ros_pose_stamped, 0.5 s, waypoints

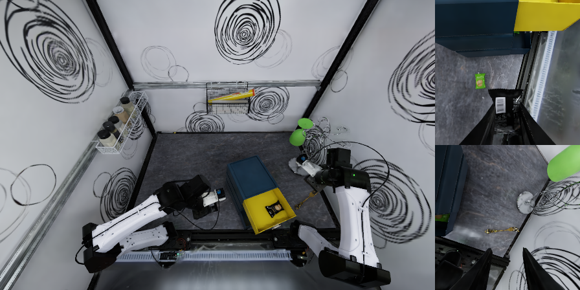R 200 -359 268, 46 -12 -88, 52 -77 38, 50. L 93 106 209, 10 -47 -88, -96 -26 4, 36. Camera -129 73 893, 65 -1 -76, -1 -100 0
right_pose: {position: {x: 0.2001, y: -0.3588, z: 0.2681}, orientation: {x: 0.918, y: 0.312, z: 0.204, w: 0.137}}
right_gripper: {position: 0.0495}
left_pose: {position: {x: 0.0927, y: 0.1063, z: 0.2085}, orientation: {x: 0.772, y: -0.586, z: 0.186, w: 0.164}}
left_gripper: {position: 0.0359}

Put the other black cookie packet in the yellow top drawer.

right_pose: {position: {x: 0.2002, y: -0.3589, z: 0.2683}, orientation: {x: 0.918, y: 0.312, z: 0.204, w: 0.138}}
right_gripper: {position: 0.0500}
left_pose: {position: {x: 0.0340, y: 0.0491, z: 0.2524}, orientation: {x: 0.789, y: -0.564, z: 0.190, w: 0.151}}
left_gripper: {position: 0.0340}
